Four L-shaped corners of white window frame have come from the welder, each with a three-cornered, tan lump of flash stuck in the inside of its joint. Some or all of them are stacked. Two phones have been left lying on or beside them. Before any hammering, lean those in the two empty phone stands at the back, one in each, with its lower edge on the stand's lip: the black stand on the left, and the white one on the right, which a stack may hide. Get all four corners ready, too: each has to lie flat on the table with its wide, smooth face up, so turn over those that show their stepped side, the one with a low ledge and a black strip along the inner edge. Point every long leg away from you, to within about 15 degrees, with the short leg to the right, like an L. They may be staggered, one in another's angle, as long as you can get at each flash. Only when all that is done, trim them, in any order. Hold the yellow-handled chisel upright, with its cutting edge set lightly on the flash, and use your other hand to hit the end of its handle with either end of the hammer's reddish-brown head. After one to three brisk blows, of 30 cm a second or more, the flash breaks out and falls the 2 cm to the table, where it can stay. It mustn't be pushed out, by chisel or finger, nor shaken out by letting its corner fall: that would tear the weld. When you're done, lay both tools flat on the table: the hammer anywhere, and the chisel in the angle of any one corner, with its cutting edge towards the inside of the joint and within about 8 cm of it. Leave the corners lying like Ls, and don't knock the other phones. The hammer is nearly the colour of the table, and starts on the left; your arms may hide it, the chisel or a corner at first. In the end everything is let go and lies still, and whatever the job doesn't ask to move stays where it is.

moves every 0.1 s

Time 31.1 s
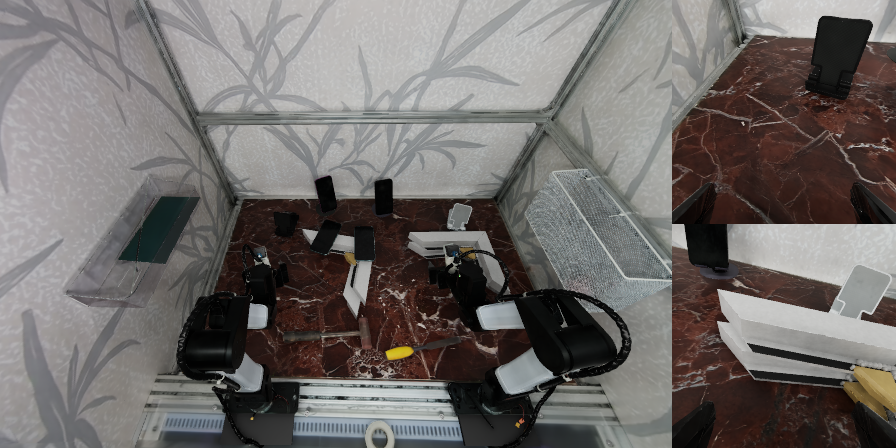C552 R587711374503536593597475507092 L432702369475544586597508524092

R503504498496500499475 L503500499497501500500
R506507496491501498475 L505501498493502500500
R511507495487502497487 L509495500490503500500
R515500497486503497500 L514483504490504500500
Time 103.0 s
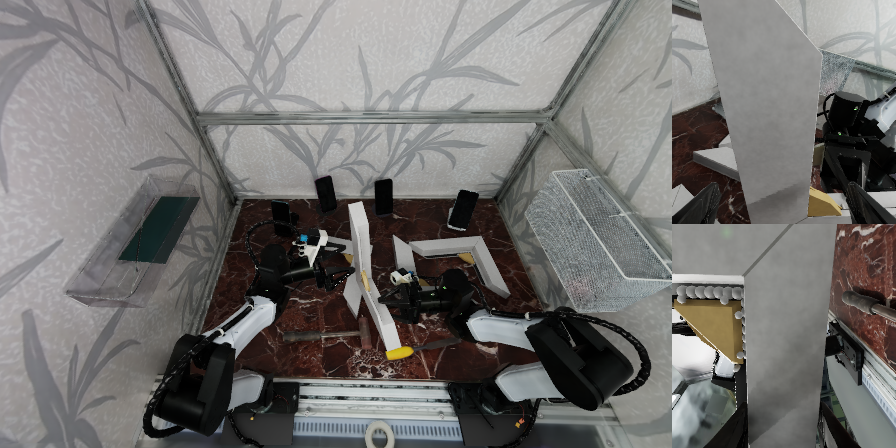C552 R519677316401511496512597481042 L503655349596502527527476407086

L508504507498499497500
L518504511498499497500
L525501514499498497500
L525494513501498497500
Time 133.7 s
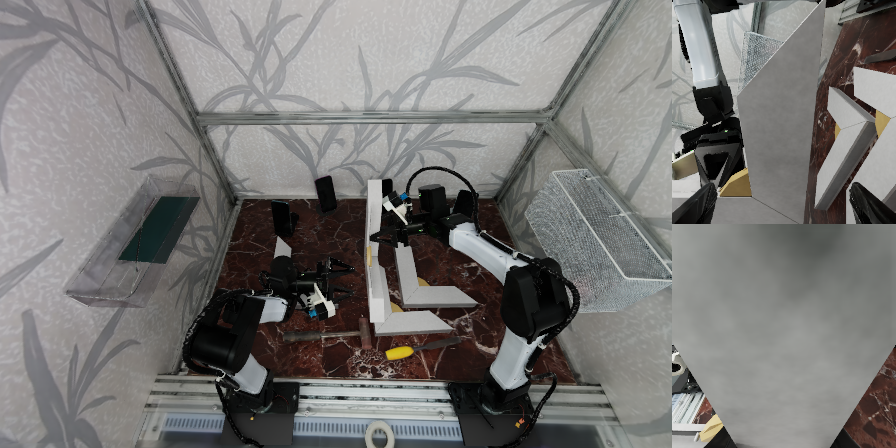C552 R517665366402518500503519598041 L507671335600498501502597476091

R501502500
R501503501
R501503501
R501503501
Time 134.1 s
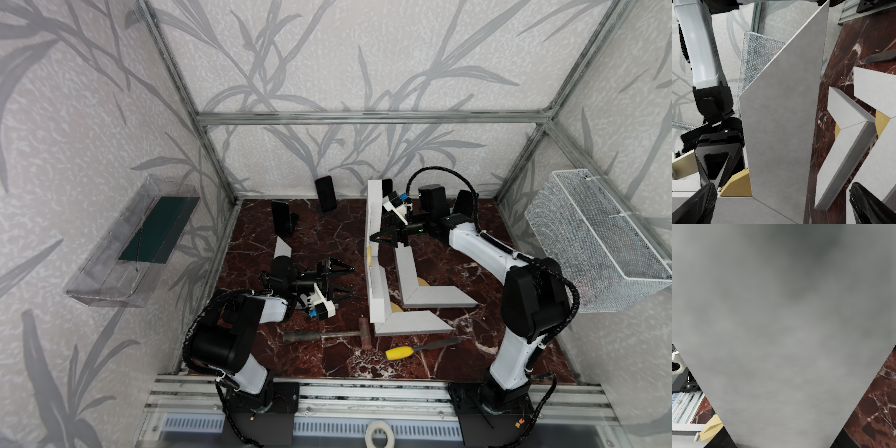C552 R517665366402518500503518598041 L507671335600498501502597476091

R501502501
R501502500
hold
hold
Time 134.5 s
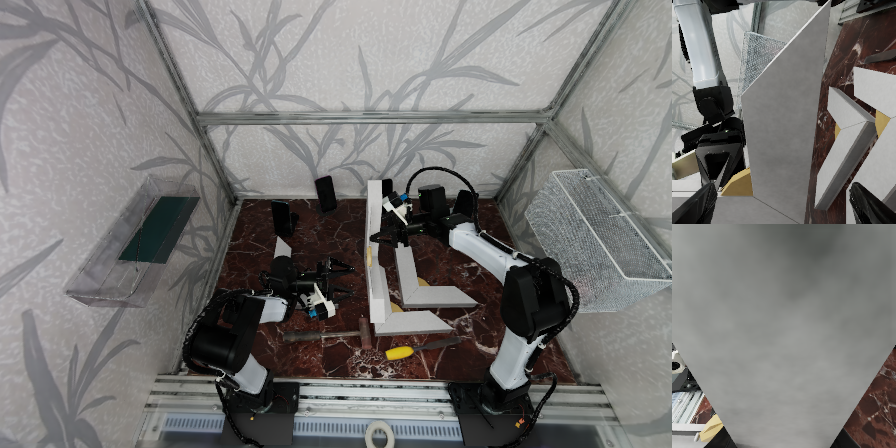C552 R517665366402518500503518598041 L507671335600498501502597476091

hold
L510499500
L520499500
L532498502
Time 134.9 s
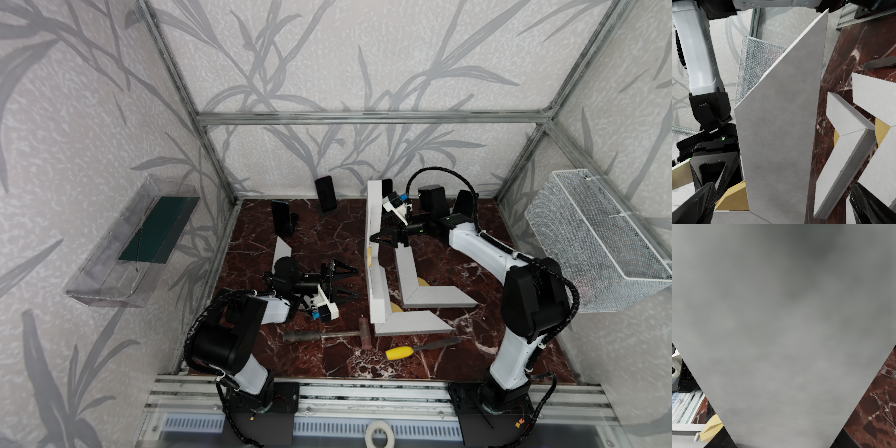C552 R517666366402518500503518598041 L511671333600499498501597475091

L538496507501498499500
L534494511502497499500
L529494512502496499500
L516493512502495499500
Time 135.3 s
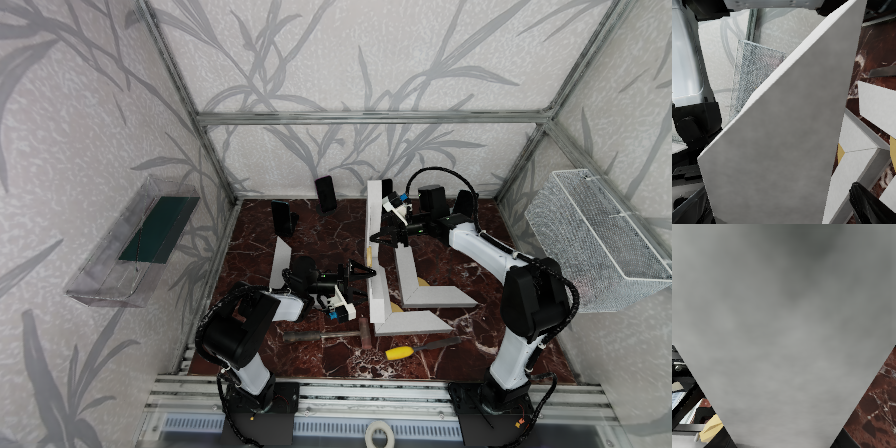C552 R517666366402519500504518598041 L521671333600499497501597475091

L508494511502496499500
L502495510502496499500
L502495509502497499500
L502494508502498499500
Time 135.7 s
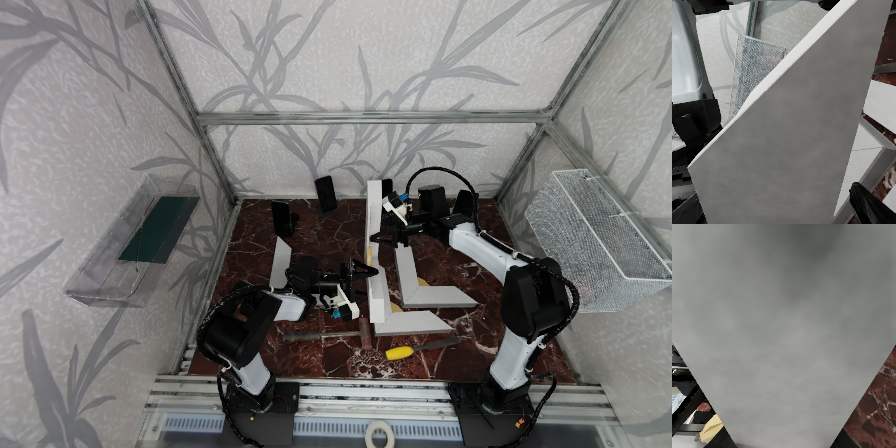C552 R517666366402519500504518598041 L522671333600499499501597475091

L502494507502498499500
L501495506
L500497503
L500499502
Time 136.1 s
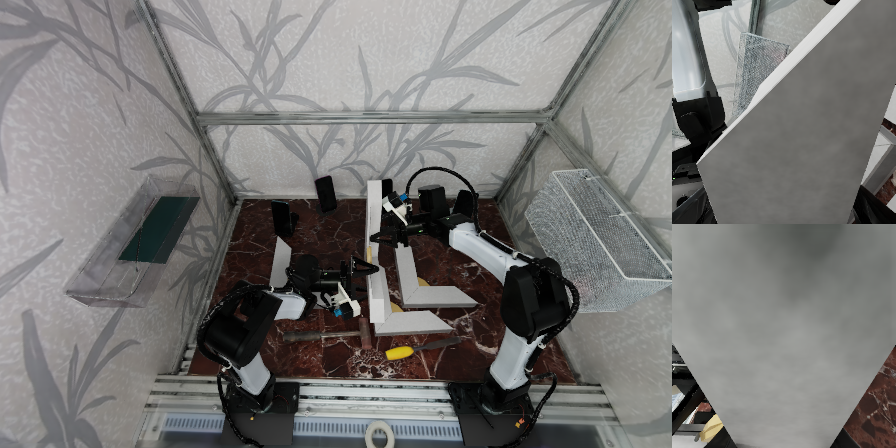C552 R517666366402519500504518598041 L523670335600498500502597476091

hold
hold
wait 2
L500500500500500500460
L500500500500500500460
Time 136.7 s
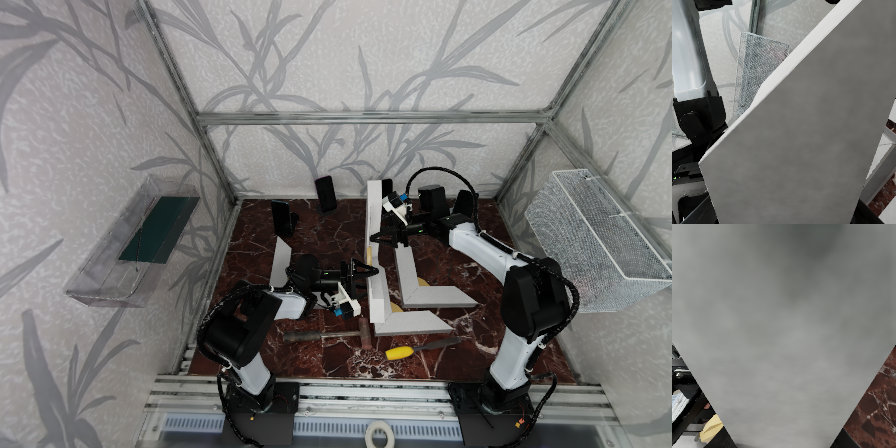C552 R517666367402519500504518598041 L523670335600498500502597476065

L500500500500500500474
L500499500501500500486
L500499500501500500487
L500499500501500500487
R501514503498502497490 L500481500511500495490
R502528506496505494490 L500463500522500490490
